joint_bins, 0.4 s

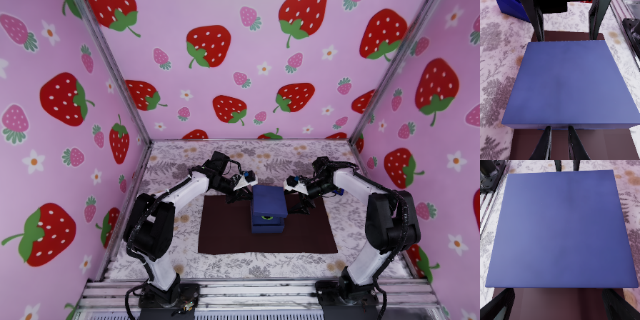R joints 8 101 69 -56 -52 -78, 296 -132 122, -8 78 -62, 99 0 -12, 88. L joints -24 102 73 -34 47 52, 311 23 145, -4 -80 -60, -100 1 5, 16. Camera -117 60 882, 64 0 -77, -1 -100 0

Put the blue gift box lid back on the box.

129 122 118 132 128 129 239 126 124 120 131 128 126 44
